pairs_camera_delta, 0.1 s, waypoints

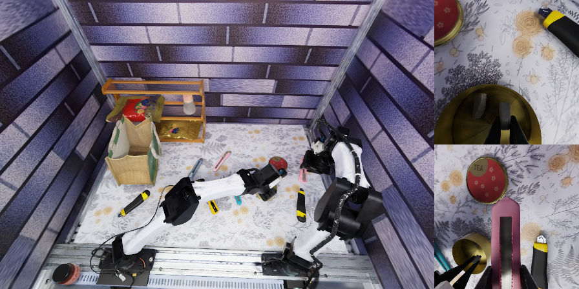R 375 100 815, -19 39 90, 91 41 2, 27. L 240 205 870, 55 29 78, 44 69 -57, 10. Camera 849, 0 -63 -77

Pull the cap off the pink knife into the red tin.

R: position x=+0 y=+0 z=+0 rotation rx=+0.1 ry=+0.0 rz=-0.5 grip=-27 | L: position x=+2 y=+0 z=+2 rotation rx=+0.4 ry=+0.4 rz=-0.8 grip=+13
